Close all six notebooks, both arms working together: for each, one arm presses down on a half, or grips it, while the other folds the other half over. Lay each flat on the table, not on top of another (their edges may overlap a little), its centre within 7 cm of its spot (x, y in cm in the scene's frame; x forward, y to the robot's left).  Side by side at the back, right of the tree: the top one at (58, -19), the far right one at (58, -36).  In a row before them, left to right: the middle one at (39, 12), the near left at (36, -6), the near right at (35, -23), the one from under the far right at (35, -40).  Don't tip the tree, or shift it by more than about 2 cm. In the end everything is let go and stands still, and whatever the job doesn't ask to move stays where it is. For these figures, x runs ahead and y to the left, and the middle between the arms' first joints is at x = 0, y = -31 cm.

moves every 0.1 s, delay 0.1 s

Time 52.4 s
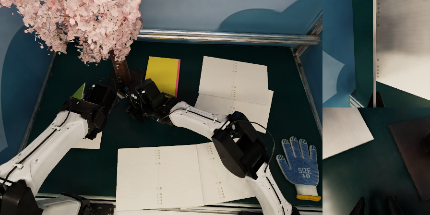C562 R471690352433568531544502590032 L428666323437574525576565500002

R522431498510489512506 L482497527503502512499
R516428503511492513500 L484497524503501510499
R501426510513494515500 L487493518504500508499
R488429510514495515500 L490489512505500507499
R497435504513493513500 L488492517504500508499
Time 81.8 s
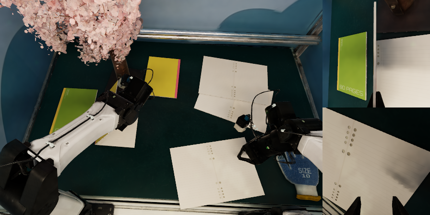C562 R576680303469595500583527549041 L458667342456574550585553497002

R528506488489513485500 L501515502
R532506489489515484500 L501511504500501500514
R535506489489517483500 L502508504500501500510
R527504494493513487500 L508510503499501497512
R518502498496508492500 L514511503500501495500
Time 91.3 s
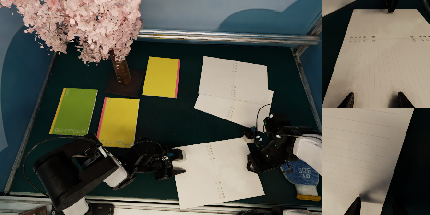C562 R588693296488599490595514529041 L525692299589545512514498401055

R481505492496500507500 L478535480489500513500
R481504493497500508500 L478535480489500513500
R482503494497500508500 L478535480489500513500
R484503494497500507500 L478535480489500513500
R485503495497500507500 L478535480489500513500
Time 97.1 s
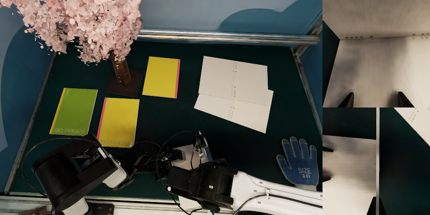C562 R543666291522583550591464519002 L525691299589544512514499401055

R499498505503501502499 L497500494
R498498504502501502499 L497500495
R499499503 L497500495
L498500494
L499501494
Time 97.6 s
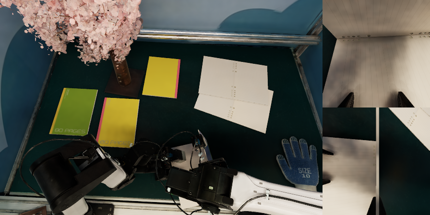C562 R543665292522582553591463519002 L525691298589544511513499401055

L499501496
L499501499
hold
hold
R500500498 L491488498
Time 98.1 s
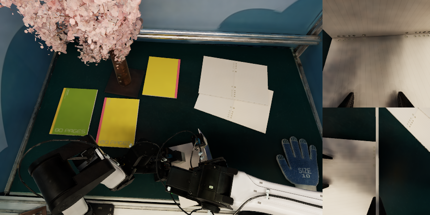C562 R543665293522582553591464518002 L525691297589544510512498401055

R501499499 L483476496
R502499498 L477465496
R504501494496499498499 L486469502503499497500
R499501496492496497499 L485483514501493500500
R494499501489493497499 L479500522498487505500
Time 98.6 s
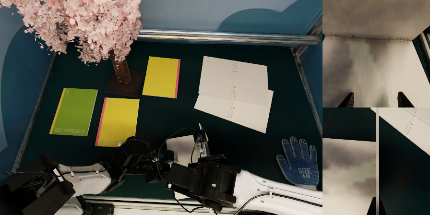C562 R541663297519579559594469512002 L517683294589546508512495401055

R487497510488493498499 L472499533498481505500
R483498515487492498499 L470489541502478503500
R484505509486492497499 L477486538504481501500
R482511510485493497499 L476486537504481501500
R480514511484494497499 L474486536503481501500
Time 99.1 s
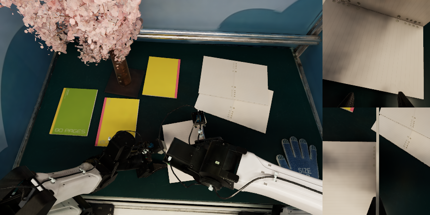C562 R538656308516578560596473509002 L507685302582553521531489405055

R478514514484495498499 L473484537504480501500
R476515517484497499499 L470481538504479502500
R476518518484499498499 L468480538504478502500
R479519512484499498499 L471480537505479502500
R479521511484499497499 L471478537505479502505
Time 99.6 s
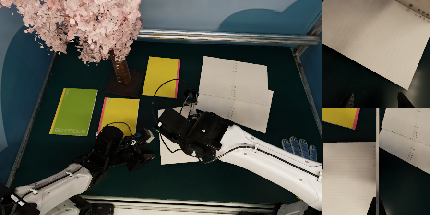C562 R531654323518579558597476503002 L494686310573559535552487415055

R480522510483500497499 L470476537505479503505
R479521510484501497499 L471473537506480502500
R479522509484501498499 L467471537505478503500
R480523506484501497499 L462472536504477504500
R485523498484499497499 L469474532504481504500
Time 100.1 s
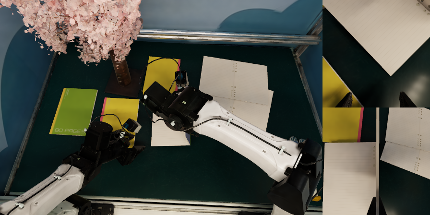C562 R523653338522580557597478493002 L481684317558566548572486432059

R486524494484498497499 L466475529503480504500
R489524490484497497499 L463475526501478505500
R489523488485496497499 L468475525503481505500
R489524487485495498499 L469473523503482505500
R490525486485495498499 L470475520503483505500
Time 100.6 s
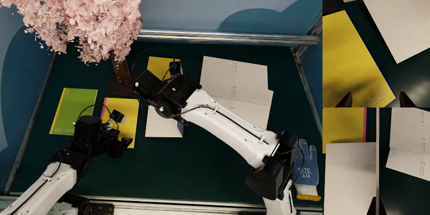C562 R520652343523580556597479490002 L470682320544573552585486449059

R489525487486494499499 L469476519502483505500
R490525486486494499499 L476476519505486505500
R491528484485494498499 L481473521507489504505
R491530483485494498499 L484470523509491503505
R491532483485494498499 L485467526511492503500
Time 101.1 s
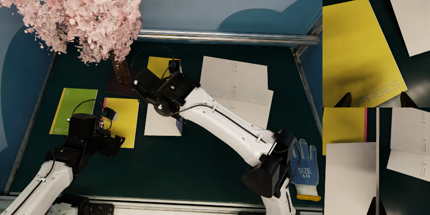C562 R519652344523579556597480489002 L463682320535579551591486460063

R492532483486494498499 L487466527512493503500
R492533482486494498499 L488467526512493503500
R493534482485494498499 L487467525512493502500
R493533482485494498499 L487466526512493502500
R493531481485494498499 L488467525512494502500
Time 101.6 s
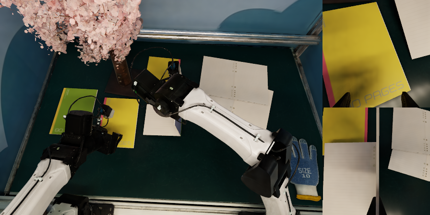C562 R518654345522579556597480489002 L461679321531579553593487465064

R494531481485494498499 L491469524512495502500
R494530481485494498499 L492472523512495503500
R494530481485494497499 L493473522512496503500
R494528480485494498499 L493473523512496502500
R494528480485494498499 L494472523512496502500
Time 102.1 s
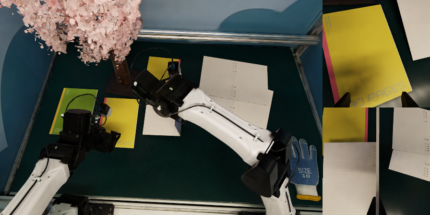C562 R518655345522579556597481489002 L460678322530579553593487466064

R494528481485494498499 L495475521511497502500
R494524483487494498499 L496482516509497501500
R495517486490495499499 L497491509506498501500
R497509490493497500499 L498497504
R497502494496498501499
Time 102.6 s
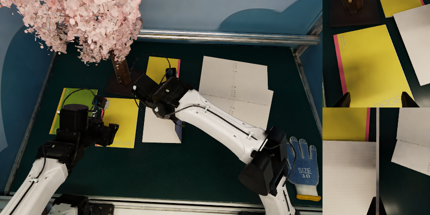C562 R518661342523584549597477494002 L458671328527574562595492468064

R497499497
R498498499 L501503499
R498497500 L501503498
R498497500 L500503498
R498497501 L500503498
R499497501 L500503498
R499497501 L501503498
R499497502 L501503498
R499497502 L500503498
R499498501 L500503498
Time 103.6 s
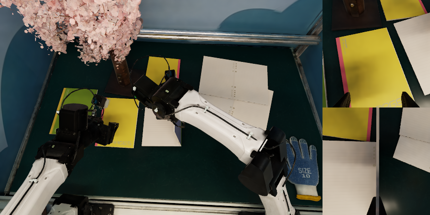C562 R517662340521586546597478496002 L458670328527573563595493469064

L501503498
L500503498
L500503498
L501502499
hold
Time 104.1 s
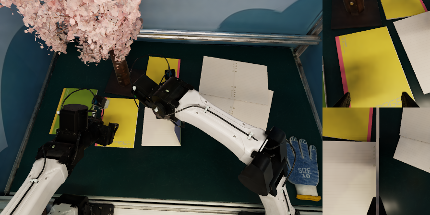C562 R517662340521586546597478496002 L458671328527573563595492469064

R501504501 L492503492494496501500
R501509501 L484507483488492503500
R501513500501500500514 L477508476483487505500
R501514500 L474505473481485506500
R501508500501500501507 L473497471482484507500
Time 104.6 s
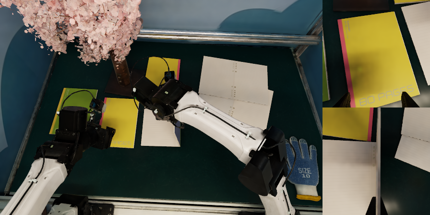C562 R517666340522586546597477497015 L453675322519582554597492478064

L471494466481484507500
R495499500501500503500 L473492459480485508500
R488498500501500505500 L475490453480486508500
R489498499501500505500 L483492462484490506500
R479504500500501508512 L489491474491494504500
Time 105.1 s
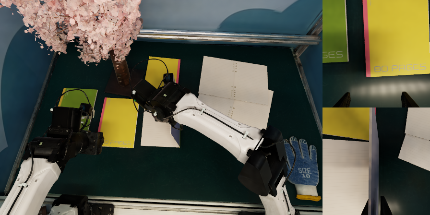C562 R515666340519586547598480497012 L445673311505592539600497494064

R471511500500501510512 L495489486496497502500
R464519501499501513521 L497489493
R462528500499501514515 L497489497
R465532500498501515520 L497491498
R471532500499502515512 L497492499
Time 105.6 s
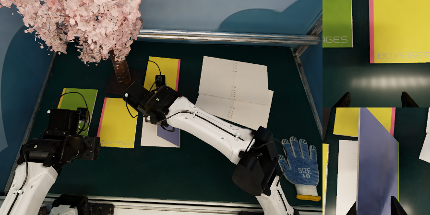C562 R504671341508587549600493497043 L444672307503594535600498496064

R480527500498502511507 L497492499
R484525500498501510506 L497492500
R487522500499501509506 L497493500
R489523500498501508500 L498496499
R490513500499501506500
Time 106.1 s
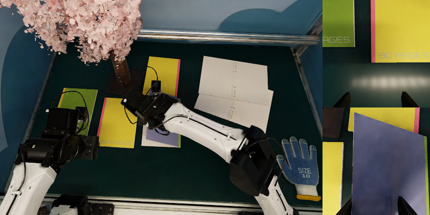C562 R498679341498587548600504497055 L443670307502593536600499497064

R490503500499501504500
R492500500
R492499500
R493498499
R495500498
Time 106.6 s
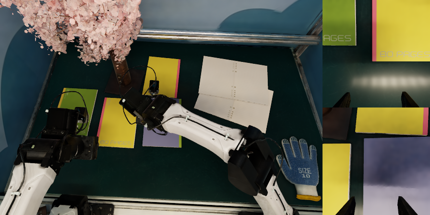C562 R495677342495587550600508496055 L443670307502594535600499497064

R497503497
R499506497
R501507497
R500507498
R500506499
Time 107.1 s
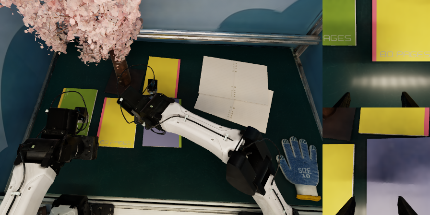C562 R494676341495587549600507496055 L443670307502594535600499497064

R499505499
R500503499
hold
hold
hold
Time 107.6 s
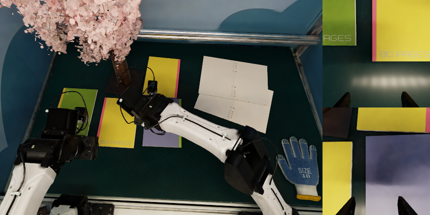C562 R494678341496588548600507496055 L443670307502594535600499497064

R505500506498498500500 L506497515505504500495
R511500511497496499500 L513494529510507499495
R510500510497495498500 L512494530511507499500
R519498520497496498500 L518495535511509498491
R524497525497497498500 L523496538511510498491
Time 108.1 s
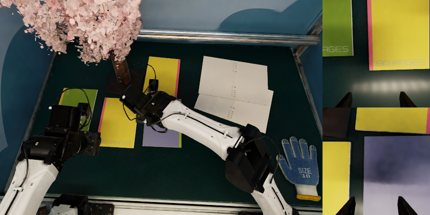C562 R496679343495589545600507498055 L446669313504591542600499493055

R526496528497497499500 L528498539510512498495
R529494530497498499500 L531498540511512498489
R530493530497497500500 L532497541511512497489
R531492530497497500500 L534497542511512497495
R522494521498497500500 L525496534509509497500
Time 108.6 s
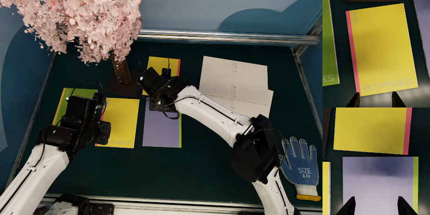C562 R509678355496591540600506496055 L457670326511587548598499479040

R523494521499497500494 L526496532509509497491
R525495521499497500494 L528497532509509497491
R530494525498497501500 L534499535508511498495
R525494521 L528500528507509498500
R528493522 L528499529507509497491
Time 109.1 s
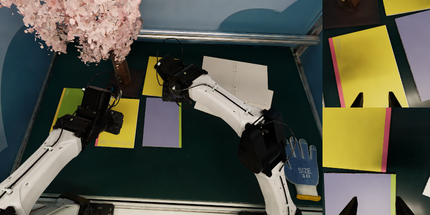C562 R518678363496592538600507496050 L466671335517584551596498471032

R529494521500498501500 L529499530508509497491
R532494523 L535501534507510497495
R525494518 L529501526506508497500
R528493519500498501500 L529500525506508497492
R529492519501497502500 L531501526507508497492
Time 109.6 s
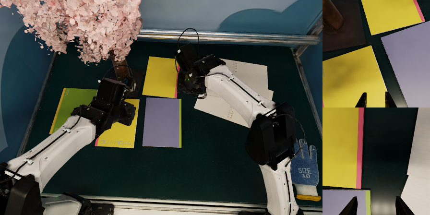C562 R531677371496593536600507494050 L475672344523581554593498463022

R533491521501497502500 L537503530507509497495
R527492518501498502500 L530504524505508498500
R529491518502498502495 L529502523505507498493
R530491518502497502495 L531500524505507498493
R534491519502497503500 L537501528506508497500
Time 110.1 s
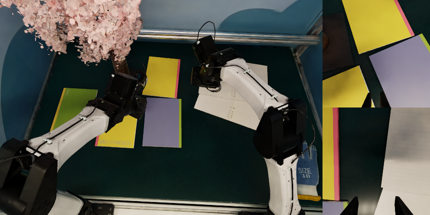C562 R545677377495594535599508493045 L487673353529578556590498457007

R527491516502497502500 L530502521504507498500
R530490517503498502500 L528502520504507498493
R531490516503497502500 L530501521504507498493
R536491517503497503500 L537501526505508497500
R528492514503497502500 L531503519504507498500
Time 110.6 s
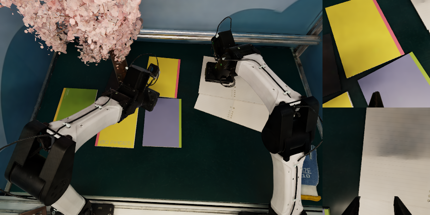C562 R558677382493594534599510492045 L498673362534575557587498451000

R531491515504498502500 L531504519503507498500
R532491514505497502500 L531504520503507498500
R536491515505497503500 L537503525504508498500
R529492512504497502500 L530505517503507498500
R533493510504497502495 L531506516503507498500
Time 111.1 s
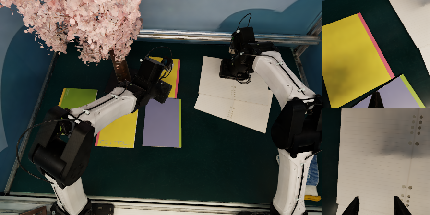C562 R574676386493593536599512490045 L509673370539572558584498446000

R533493509504497502495 L533506518504507498500
R537493510505497502500 L539505524505507498500
R530494508504497502500 L532506518504506498500
R533495506504497501500 L531507519504506498500
R533496505504497502500 L532507521505506497500
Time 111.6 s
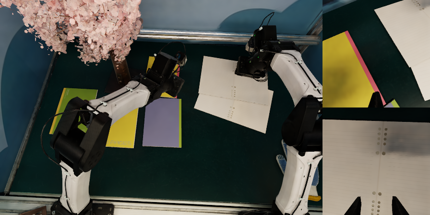C562 R588676389492592538599513489041 L521673377543569559581498442000

R538496505505497502500 L538507527506507496500
R531497504504497502500 L531509519505506497500
R533497502504497501500 L529516515505506497500
R533496501505496501500 L527521513504505498500
R538497501505496501500 L529525518505505497500
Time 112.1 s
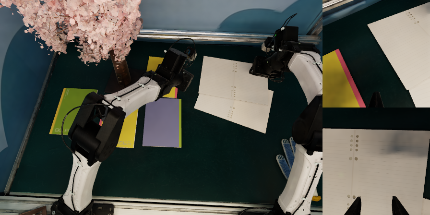C562 R602676389491591540598515489041 L531675385548564561579498439000

R530497500505497501500 L524523514504505498500
R533495500505498501500 L518525508503504499500
R533496498506497501500 L515525505501504500500
R537496497506497501500 L516526506501504500500
R530496498505497501500 L514523504501504500500
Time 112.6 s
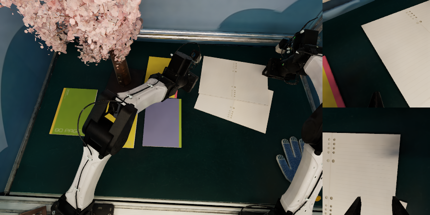C562 R615677388491590542598516488041 L536682389549563560578499438000

R533493497506498500500 L510523501500503500500
R533494497506498500500 L507521499501503500500
R534496496506498500500 L507519500501503499500
R535499491504500500500 L507521500501503499500
R532502489502502500500 L506523498501503500500
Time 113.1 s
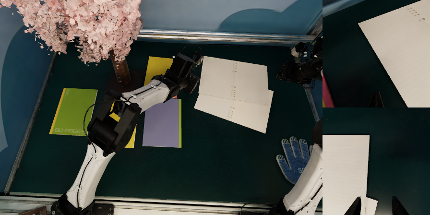C562 R632678385492589545598516485041 L537686390550562560578499437000

R524502489501502501500 L505523497
R512499494 L505523497
R503498497 L504525496500503501500
R498498499502497501500 L502531493497503502500
R497498499502497501500 L501535491496503503500
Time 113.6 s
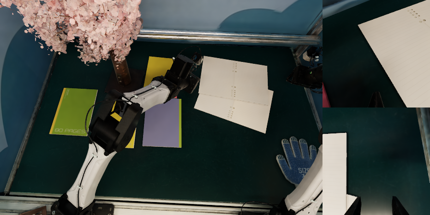C562 R639679382494589544597516481041 L538687391550561561578499437000

R497498499502498500500 L500536489495503504500
R498498499502498500500 L499535489495503504500
R498496499502498500500 L499535488495503504500
R499491502503498500500 L498535487495503504500
R500489503504499500500 L498537486494503504500
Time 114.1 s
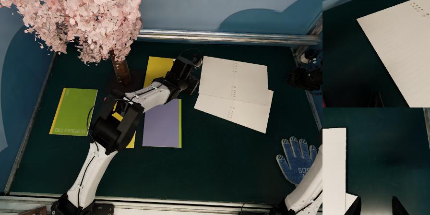C562 R638681382492590543597517483041 L538690390550562560578499437000

R501490502 L498538486494503504500
R502491500 L499535488494503504500
R502493500 L499532488495503504500
R502497499 L499529489495503503500
R501502499 L500527489496503503500
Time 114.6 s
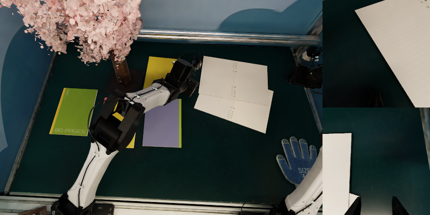C562 R638678383492588547597517484041 L537693389549564559578498437000

R500503499 L500527489496503503500
R500503499 L500527489496503503500
R500502499 L500526490496503503500
R500502499 L499525490495502503500
R500502500 L498525490495501503500
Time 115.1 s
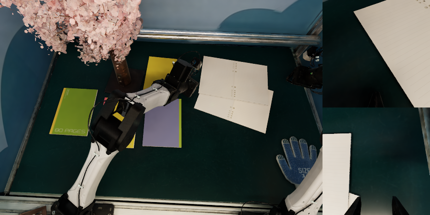C562 R638678382492588547597517484041 L538693389550563560577499436000

L497525489494501504500
R500502500 L496524489493501504500
L495524489493500504500
L495524489493500504500
L495524489493500504500
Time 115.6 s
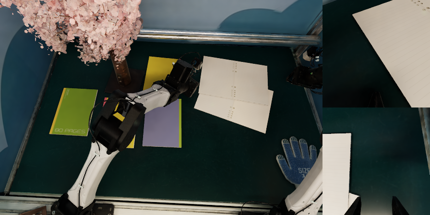C562 R638678382492588547597517484041 L538693390551561560577500436000

L495524489492500504500
L494524489492500505500
L507529481491503505500
L519534474489505504500
L522534473489505504500
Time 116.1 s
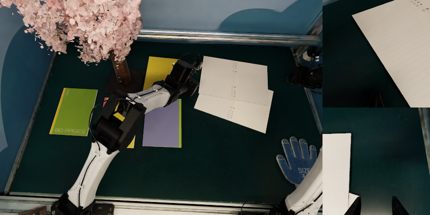C562 R638678382492588547597517484041 L539693390552561561576500435000

L523534472489504505500
L519535474488503506500
L517535477488501507500
L517535477487501507500
L517535477487500507500
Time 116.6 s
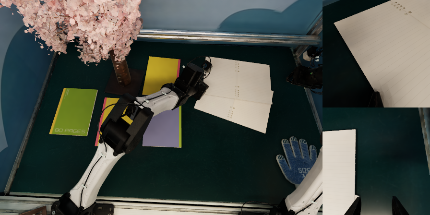C562 R638678382492588547597517484041 L551693387555559559573500432000

L517536476487500507500
L518536475488500507500
L518536475488500507500
L518536475487501508500
L518536475487501508500
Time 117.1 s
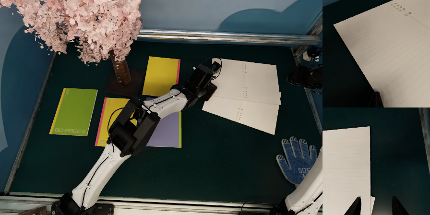C562 R638678382492588547597517484041 L559693386555558560574500432000

L517536475487501508500
L517537474488500508500
L510537475488500508500
L503537476488500508500
L494515490492498505500
